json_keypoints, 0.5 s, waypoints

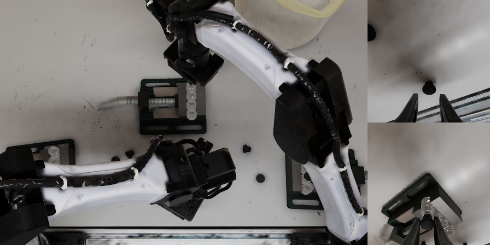R 346 -10 81, 0 1 -100, -63 -78 0, 17. L 98 24 35, 0 0 -100, -51 -86 0, 27. Camera -34 3 878, 33 1 -94, 0 -100 -1
{"right": {"points": [346.4, -11.1, 200.9, 357.5, 4.2, 80.9, 334.3, -24.4, 80.8]}, "left": {"points": [98.2, 23.2, 155.1, 85.9, 3.5, 35.0, 109.9, 43.7, 35.1]}}

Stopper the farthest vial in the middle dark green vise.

{"right": {"points": [345.5, -10.3, 174.9, 350.2, -2.3, 54.8, 337.6, -17.9, 54.9]}, "left": {"points": [99.7, 21.7, 143.1, 87.7, 1.2, 23.1, 112.2, 42.1, 23.1]}}
